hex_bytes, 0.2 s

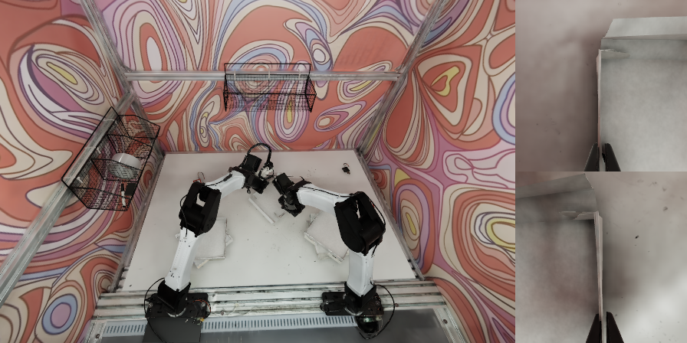R 159 839 495, 12 93 35, 67 18 -72, 5. L 40 838 612, 46 81 36, 71 -9 -70, 6. Camera 871, 1 77 64, 100 -1 0

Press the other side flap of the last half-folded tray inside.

7AD7ED7E779882C91BFFF8578008447BD7EB945FFF
